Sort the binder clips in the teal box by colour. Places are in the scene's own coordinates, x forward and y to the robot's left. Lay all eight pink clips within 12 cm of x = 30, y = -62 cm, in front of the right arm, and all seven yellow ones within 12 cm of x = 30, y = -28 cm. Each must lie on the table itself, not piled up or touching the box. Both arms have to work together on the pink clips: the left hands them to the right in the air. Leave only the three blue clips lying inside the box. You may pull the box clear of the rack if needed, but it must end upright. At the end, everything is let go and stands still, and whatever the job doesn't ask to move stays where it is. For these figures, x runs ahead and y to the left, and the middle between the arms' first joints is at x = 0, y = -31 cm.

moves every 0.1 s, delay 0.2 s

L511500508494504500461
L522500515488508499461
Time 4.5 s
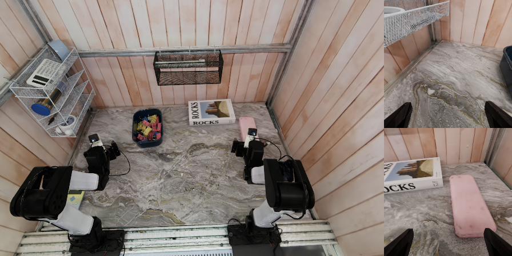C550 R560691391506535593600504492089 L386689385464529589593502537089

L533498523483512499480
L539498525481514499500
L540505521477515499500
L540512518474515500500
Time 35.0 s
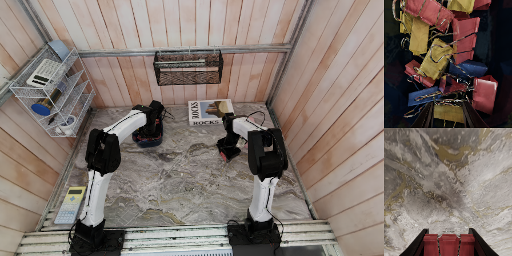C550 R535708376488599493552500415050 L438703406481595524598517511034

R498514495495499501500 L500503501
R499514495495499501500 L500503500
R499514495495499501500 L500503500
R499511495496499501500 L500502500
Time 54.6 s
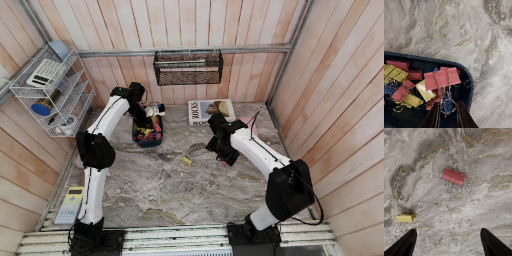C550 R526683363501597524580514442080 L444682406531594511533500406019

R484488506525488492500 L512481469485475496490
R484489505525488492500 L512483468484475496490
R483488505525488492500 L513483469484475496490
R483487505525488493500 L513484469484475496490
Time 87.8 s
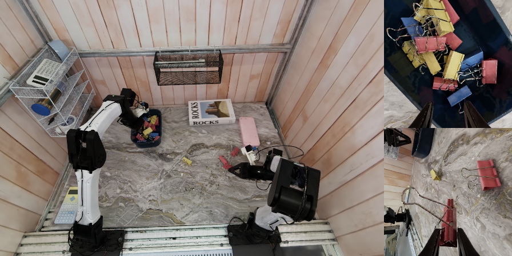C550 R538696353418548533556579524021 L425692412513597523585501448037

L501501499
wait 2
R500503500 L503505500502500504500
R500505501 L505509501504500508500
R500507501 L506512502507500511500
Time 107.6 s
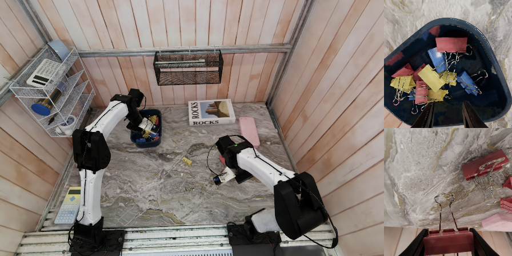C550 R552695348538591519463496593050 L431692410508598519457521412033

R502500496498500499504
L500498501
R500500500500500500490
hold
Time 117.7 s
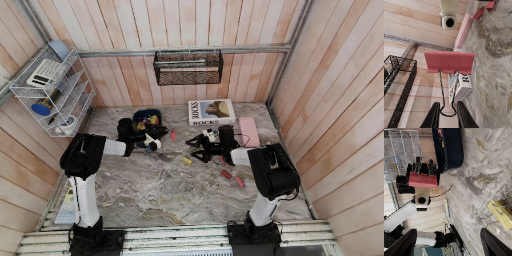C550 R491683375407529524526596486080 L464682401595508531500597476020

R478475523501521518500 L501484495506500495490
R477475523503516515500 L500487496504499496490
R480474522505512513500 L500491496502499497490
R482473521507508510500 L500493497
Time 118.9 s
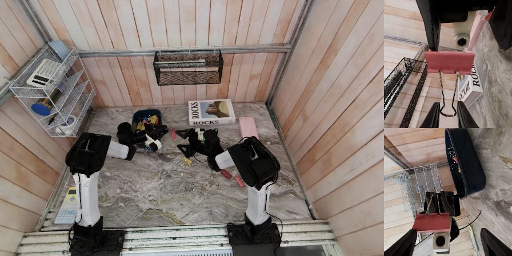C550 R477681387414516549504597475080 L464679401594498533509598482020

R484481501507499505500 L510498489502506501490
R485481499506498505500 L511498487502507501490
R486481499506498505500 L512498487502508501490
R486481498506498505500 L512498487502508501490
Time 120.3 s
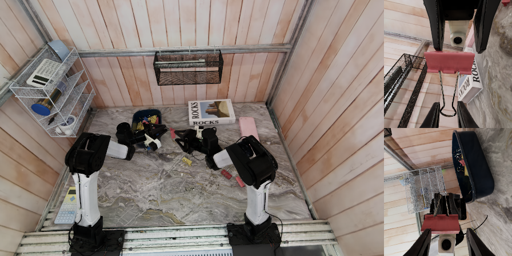C550 R475678390415513551501597478044 L463679402593498536509598482020

R488491495503497502500 L512496487503508501490
R488491495503497502500 L512496487503508501490
R488491495503497502500 L512496487503508501490
R488491495503497502500 L512496487503508500490
R488491495503497502500 L512496487502508500490
R488491495503497502500 L513496487503508501490
R494495498501499501537 L513496487503508501490
R500500500499501499537 L513496487503508501490
R510494494501501500520 L513496486502508501490
R517488489503501501500 L514496485502509501490
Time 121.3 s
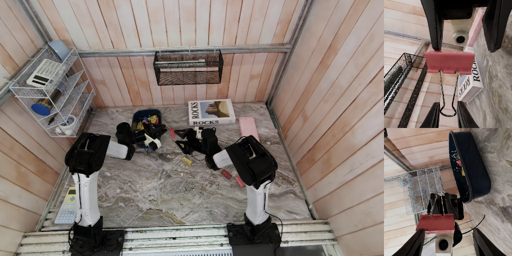C550 R475680390415515551503597475070 L463679402593498537510598482020

R519487488503501501500 L513496485503509501490
R519485487504500502500 L509496489503507500490
R518484491505501502500 L503496494502504500490
R518483492505501502500 L500495498
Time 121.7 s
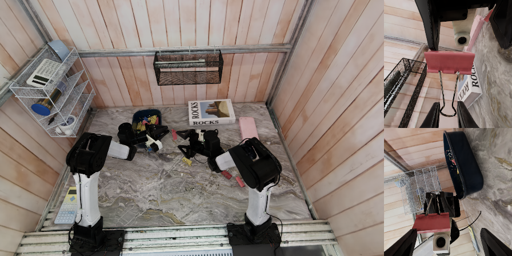C550 R478681386415518550504596472080 L466679400595498532508598482020

R516482493506501502500 L496496504
R514482493506500502500 L490496512501494500490
R513483492506500502500 L490496513501493499490
R512484493506500502500 L491496512500493499490
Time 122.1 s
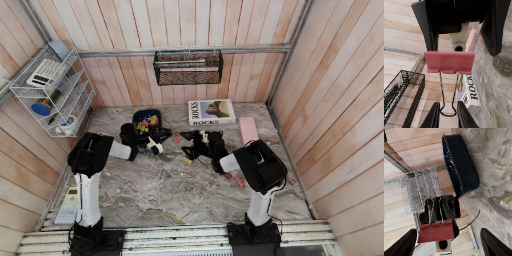C550 R483681384416518551504596471080 L470679395597498522506598482020

R512484493506499502500 L493498510500494499490
R512484493507499502500 L497498507499496500490
R510484494507500502500 L499499504
R507484495507500502500 L500500502
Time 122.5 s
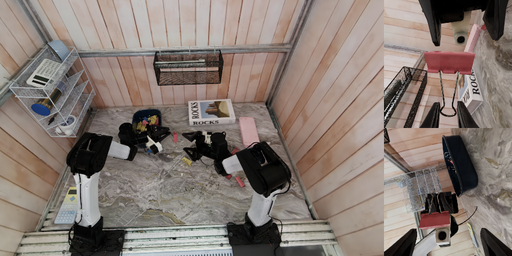C550 R485681383416518551503596471080 L468678397596498526507598484020

R504483497507500502500
R504483498507500502500 L500503500
R504482498507500502500 L500502500
R504482498507500502500
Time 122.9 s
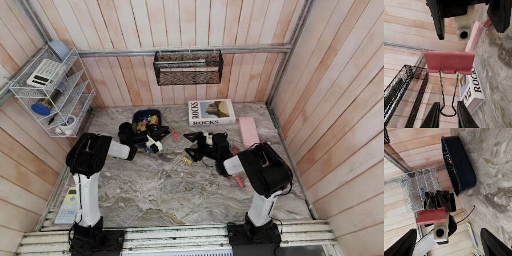C550 R487681382416519551504596471080 L467677398596497528507598484020

R503485499506500502500
R502490500505500502500
R501496500
hold
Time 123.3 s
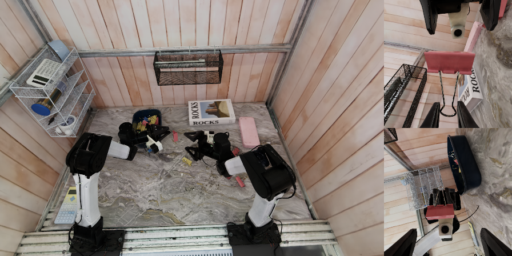C550 R487677382416515552502597475080 L467678398596498528507598483020

hold
hold
hold
R500503500
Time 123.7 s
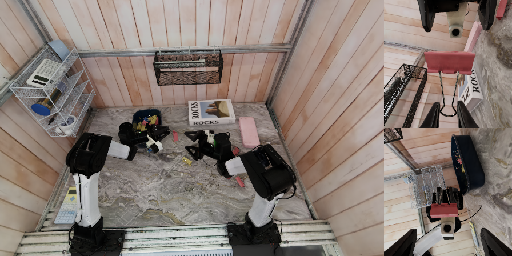C550 R487676381416513552501597477080 L467678398596498528507598483020

R500503500
R500503500
R500502500
R500502500
R500502500
R500502500
R500502500
R500502500
R500502500
R500502500
R500502500
R490500503
R479498506
R472497511
R469494513
R474493513
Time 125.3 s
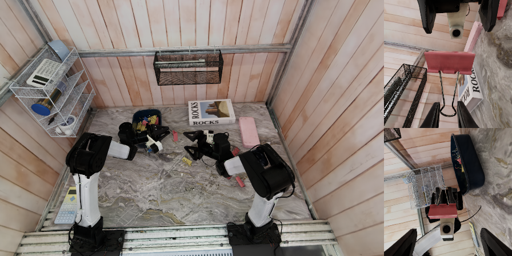C550 R485677382415514551502597477080 L467678398596498528507598483020

R484496510
R487498510
R488499510
R486498510
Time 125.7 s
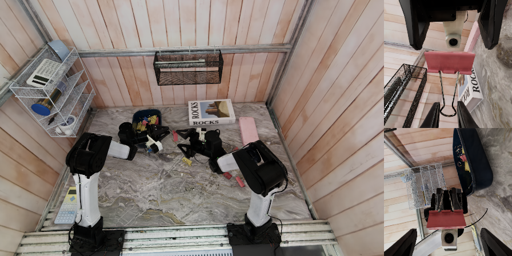C550 R478676384415513551502597478080 L467678398596498528507598483020

R486497509
R486497508
R487497508
R487498507
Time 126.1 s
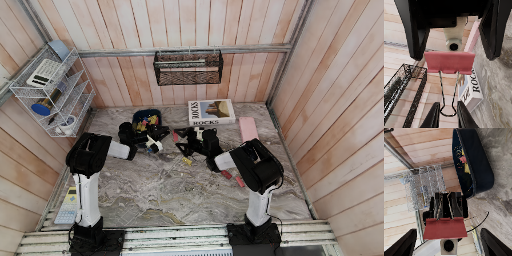C550 R475676386416514552502597477080 L467678398596498528507598483020

R489497506
R491497505
R493497504
R494496503
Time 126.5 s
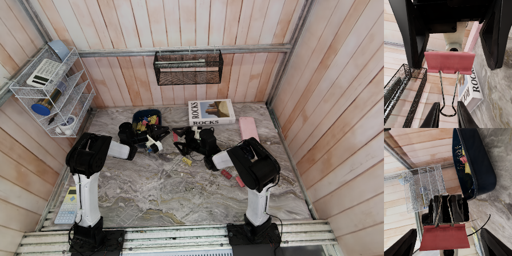C550 R473677388416514552502597477080 L467678398596498528507598483020

R494496503
R494496503
R495497502
R497499501499500500463
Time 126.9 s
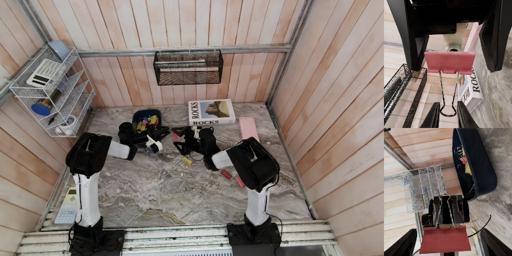C550 R473676388416514552502597477080 L467678398596498528507598483020

R499500500499500500463
R500500500500500500480
R500500500500500500494
R500500500500500500494
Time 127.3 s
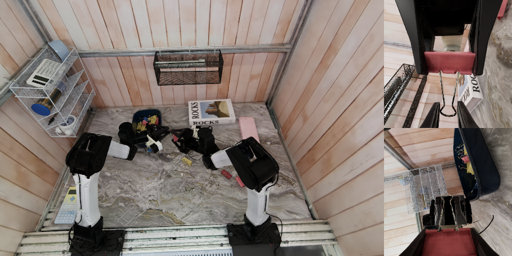C550 R472676388416514552502597477050 L467678398596498528507598483020

R500500500500500500494
R500500500500500500504
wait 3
L500500500500500500515
L500500500500500500515
L485501498500499499512
L470503497498498499500
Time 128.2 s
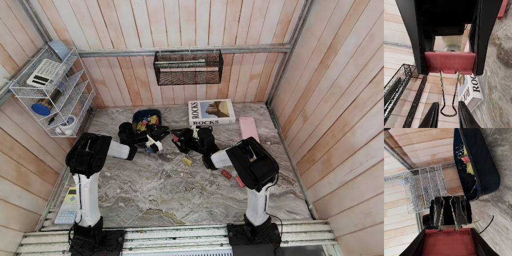C550 R472676388416514552502597477050 L467678398596498528507598483028

L471504496497499499500
R509498494501500499500 L479506496491494497500
R518498489501501497500 L492506496486490494500
R527499486501503494500 L497508496482486491538
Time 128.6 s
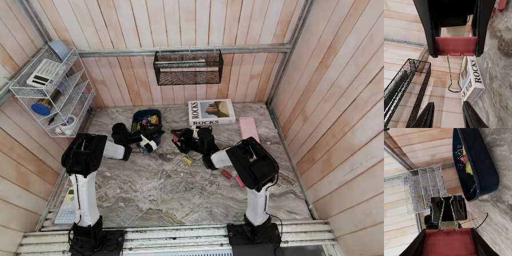C550 R472676389416514552502597476050 L459677399595496532509599485034

R532495485502504491500 L495506502480483490538
R536492492504506488500 L493506507479480489520
R536497495504507484500 L492505509479479489500
R537506496502507482500 L492506510479478488500
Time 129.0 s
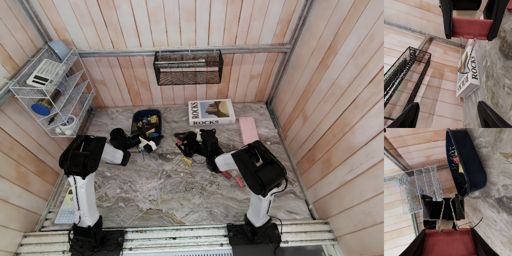C550 R477677384418520553507596474050 L457678398590495544518595474071

R537513495501508480500 L491508510479478488500
R539516495500508479500 L489510511478478488500
R539516494500508479500 L487512512478477488500
R539514495500508479500 L486514514477477489500
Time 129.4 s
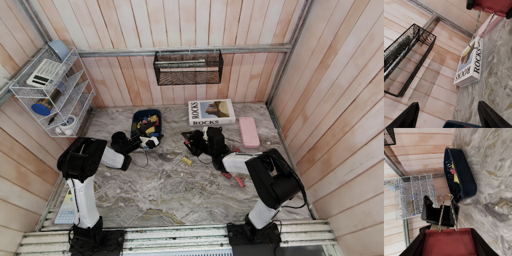C550 R486676384425530559519595476050 L455677400579494561534587464072

R540514494500508479500 L485519514476477489500
R540515494500508478500 L484523514476477489500
R541515494500508478500 L482527514475477489500
R541515493500509479500 L484527510475478489500
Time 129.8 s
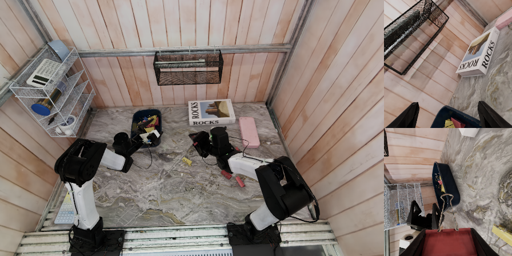C550 R496679384437542565534590475050 L453676404565497576551576460072

R541514493500509479500 L487525507475478490500
R541513493500509479500 L489522505476478490500
R542512494501508479500 L489521504476478490500
R542512494501508479500 L488522505476477490500
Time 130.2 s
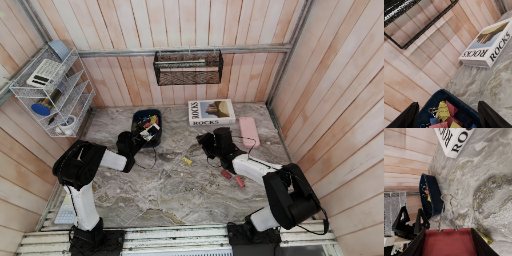C550 R505682383451553569549583472050 L449678407548506587567562459072

R542512493500509479500 L487521506477477490500
R541511493500509479500 L488520506477477490500
R542510493500509479500 L488521504477477490500
R543510493500509478500 L488521503477477490500
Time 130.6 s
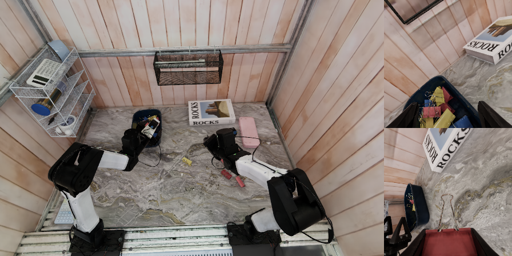C550 R515684383466560573561573468050 L448680409532518593580547463072

R543510493500509478500 L488522502477477490500
R543509492501509479500 L487523501477477491500
R544509492501509479500 L487523499477477491500
R544508492501509479500 L487523498477477491500
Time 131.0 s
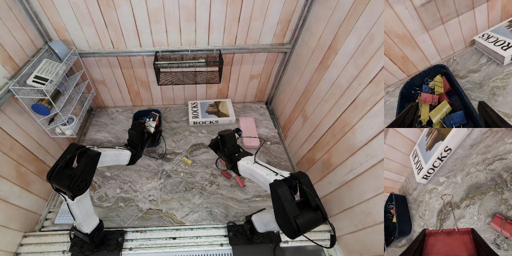C550 R525687383484564575571561464050 L446681412516532593591531474072

R543506494501509479500 L487525497476477491500
R542505494501509479500 L487527496476477492500
R542505494501509479500 L488532495474478493500
R542505494501510479500 L488540493473478494500
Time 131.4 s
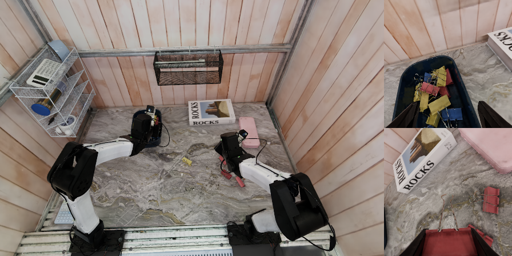C550 R535690382501565576578547458050 L444679414503545589598516489072

R542505494502510479500 L487546491471478494500
R542504495502510479500 L486546489471478494500
R542506495501510479500 L485543489472478494500
R542505496501510479500 L485540488472478494500
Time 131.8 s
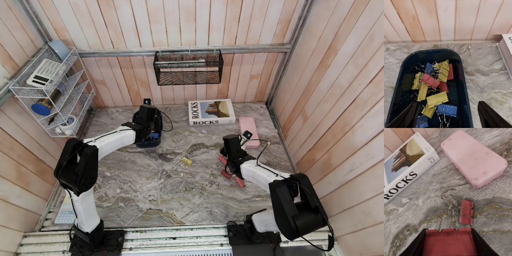C550 R545692381519563576582532453050 L443680417493560580600503506072

R541504496502510479500 L483539488472478495500
R531501496502507484500 L485538486477484497500
R528500496502507485500 L486539483477485498500
R527499497502506487500 L488539482477486498500
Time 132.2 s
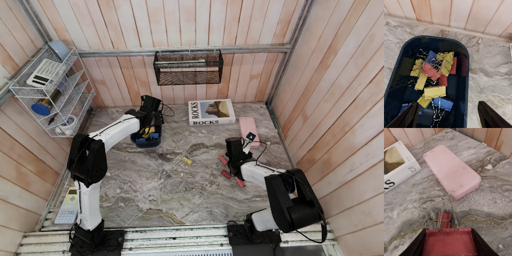C550 R555695380536558573583517446050 L442681419487573567597495525072

R528501496502507487500 L490535488479487497500
R522501495501506490500 L490533487482490499500
R519499495502505491500 L490532484482491500500
R517498496502505492500 L492531485483493501500
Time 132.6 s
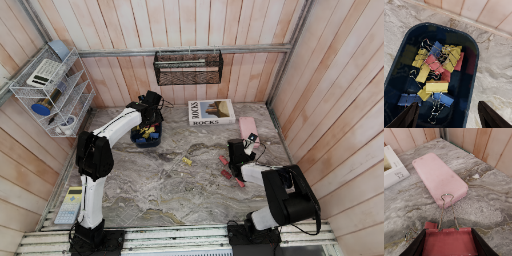C550 R561696381545552572582508443050 L440684419485582556593492537072

R518500495501505492500 L493530488484493500500
R518502494500505492500 L492530487484493501500
R518501494501505492500 L491531487484493501500
R518502493501505492500 L492530487485493501500
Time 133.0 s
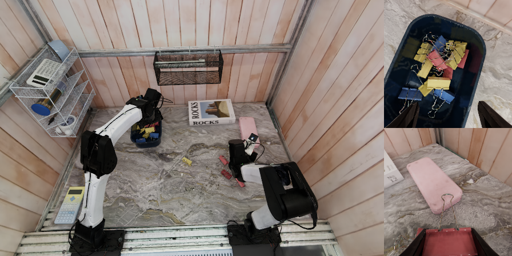C550 R564696381550548572581504441050 L440685419485586549590491543072

R515501494501504494500 L492530487486494501500
R512499494501504495500 L493529486487496502500
R510498495501503497500 L493528487489497503500
R509499494500503497500 L494527488490498504500
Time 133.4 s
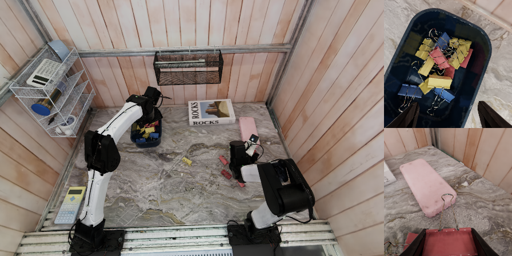C550 R567697381554546571580500439050 L439686419485589544587491549072

R508501494500503498500 L495526489490499504500
R508501494500503498500 L495526490491499504500
R506501494 L496523491492499503500
R504500496 L496514493495499502500
